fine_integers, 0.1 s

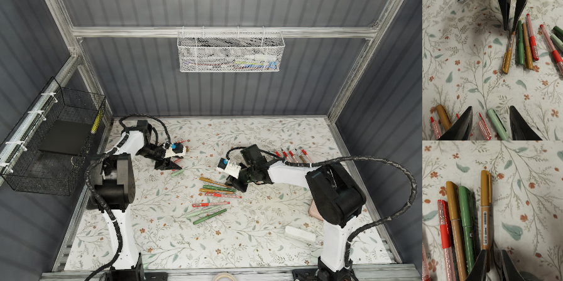R 358 -15 27, 23 60 -77, 94 -35 1, 19. L 412 184 94, 4 -75 -66, -98 9 -16, 46. Camera -134 61 877, 64 -1 -77, -2 -100 -1
35757,-1523,2659,-21687,-15064,-7889,1856,41200,18355,9362,16110,-18956,8927,4564

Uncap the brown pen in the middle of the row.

35575,-757,3159,-21294,-15311,-8060,1822,41198,18356,9360,16111,-18956,8926,4602
